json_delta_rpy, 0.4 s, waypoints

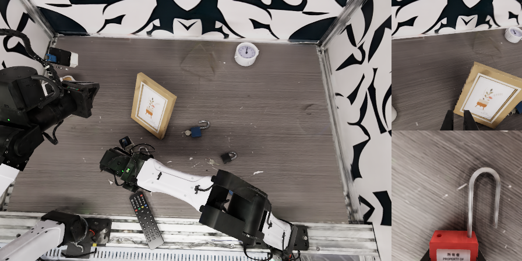R 189 120 18, 21 14 -97, 54 -84 0, 38. L 357 220 266, 78 -30 -56, -27 -95 13, 13. Camera 66 -47 777, 34 0 -94, 3 -100 1

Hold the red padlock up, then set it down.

{"right": {"position": {"x": 0.8, "y": -2.0, "z": 55.3}, "rotation": {"roll": 0.2, "pitch": 0.1, "yaw": -0.7}, "grip": 0.00}, "left": {"position": {"x": -0.6, "y": -1.0, "z": -0.6}, "rotation": {"roll": 0.0, "pitch": 0.3, "yaw": -0.3}, "grip": 0.12}}
